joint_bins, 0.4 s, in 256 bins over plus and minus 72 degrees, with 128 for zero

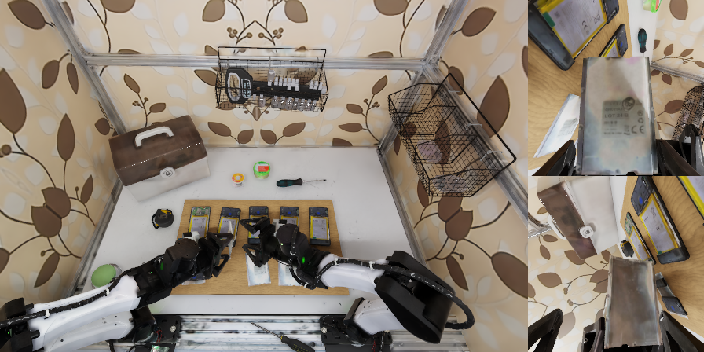R joints 51 80 27 35 -8 108, 230 18 148, 48 82 -31, -45 -7 -89, 90. L joints -52 51 18 5 -6 -104, 199 72 132, 61 -63 -48, 47 -20 86, 71. Camera -123 -33 894, 61 0 -79, 0 -100 1

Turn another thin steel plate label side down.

128 128 128 128 127 128 251 132 128 125 131 128 127 182
